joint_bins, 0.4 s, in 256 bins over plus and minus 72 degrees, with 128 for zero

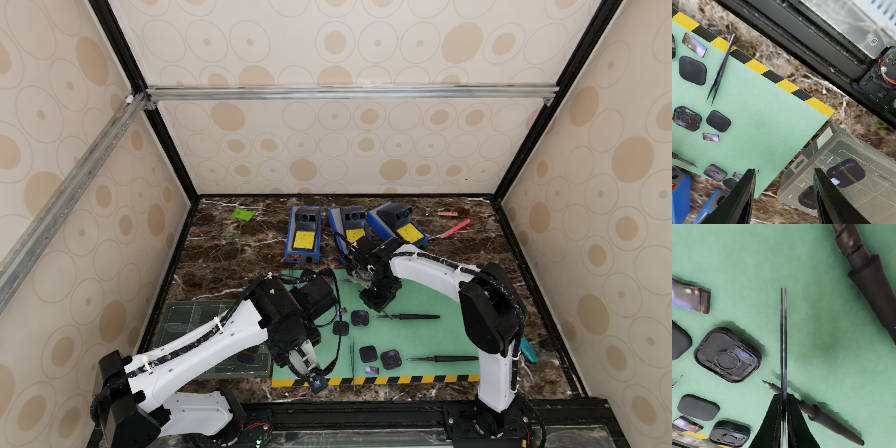R joints 41 114 85 -62 0 -4, 280 -71 51, -2 -1 -100, 69 -72 -1, 3. L joints -53 72 66 -80 -1 94, 125 137 162, 4 -6 -100, -52 85 -7, 45. Camera -118 64 898, 63 -2 -77, -2 -100 1

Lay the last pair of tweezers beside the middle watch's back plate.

148 149 159 118 128 193 0 160 110 126 123 129 111 127
